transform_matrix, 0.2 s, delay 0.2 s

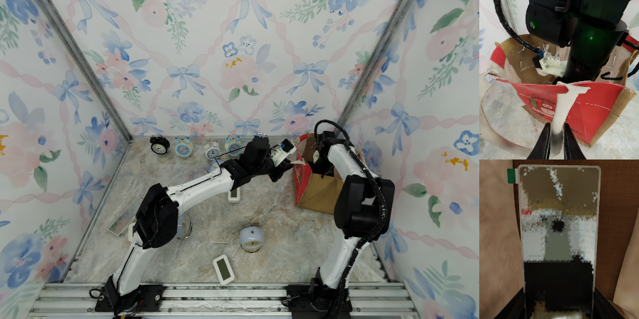R 410 -367 92, 13 -4 -99, -21 -98 1, 57. L 395 -234 219, 34 -87 -35, -93 -36 0, 12. Camera -46 -48 796, 63 0 -78, 0 -100 0
right matrix: 0.970 -0.207 0.127 0.410 -0.203 -0.978 -0.042 -0.367 0.133 0.015 -0.991 0.092; gripper: 0.057
left matrix: 0.124 -0.933 0.338 0.395 -0.324 -0.361 -0.875 -0.234 0.938 -0.001 -0.347 0.219; gripper: 0.012

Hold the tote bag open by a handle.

right matrix: 0.970 -0.208 0.124 0.415 -0.205 -0.978 -0.036 -0.363 0.129 0.010 -0.992 0.044; gripper: 0.035
left matrix: 0.124 -0.933 0.338 0.395 -0.324 -0.360 -0.875 -0.234 0.938 -0.001 -0.347 0.219; gripper: 0.000
